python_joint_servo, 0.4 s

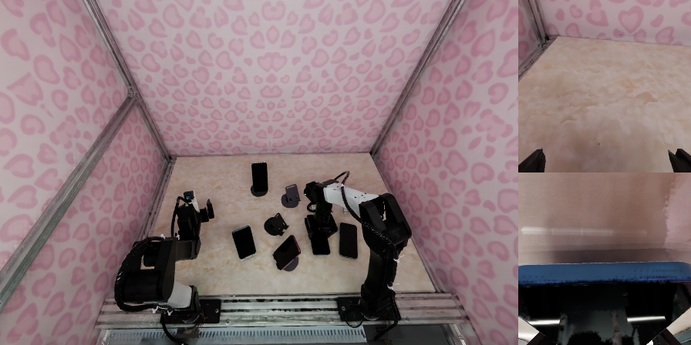R joints 22 113 76 -69 -6 20, 261 -181 23, -29 -1 -96, 3 -100 0, 71. L joints 1 85 19 47 -5 -3, 381 329 96, 93 12 -34, 13 -99 3, 91. Camera -113 57 885, 64 1 -77, -1 -100 -2
right.servo_j([0.383, 1.967, 1.319, -1.199, -0.100, 0.342])
right.gripper.move(0.071)
left.servo_j([0.024, 1.489, 0.329, 0.829, -0.088, -0.056])
left.gripper.move(0.091)

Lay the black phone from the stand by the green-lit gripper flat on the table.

right.servo_j([0.371, 1.990, 1.303, -1.211, -0.116, 0.348])
right.gripper.move(0.060)
